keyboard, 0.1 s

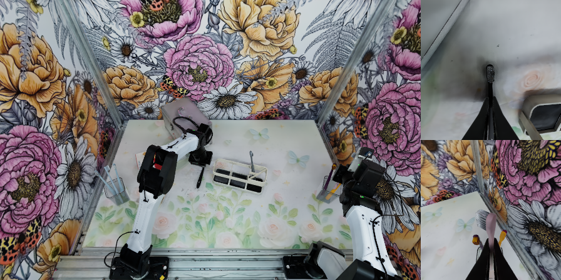R 513 671 434, 42 44 79, 89 0 -47, 7. L -34 867 578, 15 98 11, 96 -12 -24, 7. Camera 883, 0 76 65, 100 0 0

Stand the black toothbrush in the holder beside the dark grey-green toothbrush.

R> a1 f9 s2 x7 L> d2 r12 s5 i1 e2 x7
